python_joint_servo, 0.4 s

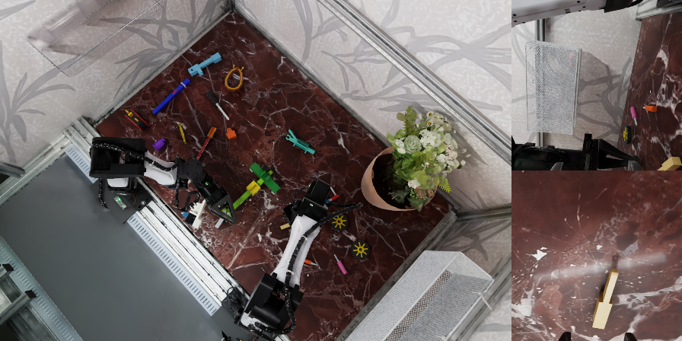R joints 18 109 82 -65 -4 32, 322 -187 67, -6 6 -100, -25 -97 -4, 30. L joints -43 104 27 76 52 83, 180 -50 148, -10 -100 -1, -13 2 -99, 37. Camera 179 -152 1166, 15 15 -98, 71 -70 0
right.servo_j([0.317, 1.901, 1.423, -1.129, -0.075, 0.560])
right.gripper.move(0.030)
left.servo_j([-0.757, 1.810, 0.477, 1.325, 0.904, 1.454])
left.gripper.move(0.037)

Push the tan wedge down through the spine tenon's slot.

right.servo_j([0.318, 1.864, 1.393, -1.101, -0.002, 0.745])
right.gripper.move(0.029)
left.gripper.move(0.038)
